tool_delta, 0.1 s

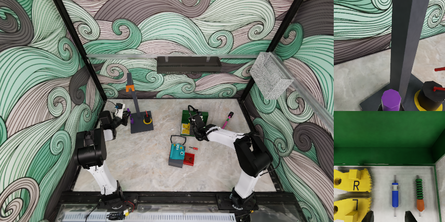R 192 813 528, 8 77 63, 99 0 -12, 33. L -259 744 613, 46 24 86, 88 -2 -47, 13. Camera 879, 0 77 64, 100 0 0

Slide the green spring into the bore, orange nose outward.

R498506498500500500495 L498500501499501501487
